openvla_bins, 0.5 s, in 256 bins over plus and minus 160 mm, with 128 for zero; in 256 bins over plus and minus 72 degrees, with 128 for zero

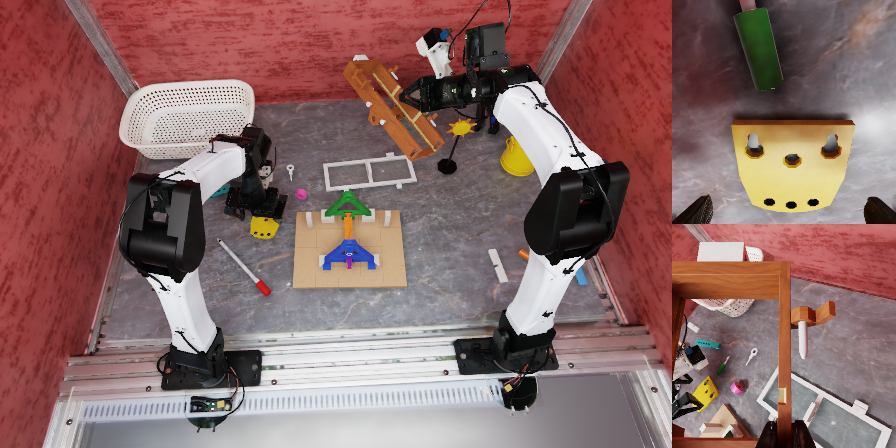R 150 -271 804, -69 -14 71, 71 -31 63, 7. L -182 -15 922, 2 51 86, 99 11 -9, 88. Camera 831, -2 -49 -87

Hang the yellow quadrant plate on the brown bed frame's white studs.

128 128 128 128 128 128 0 128 132 137 128 128 128 255
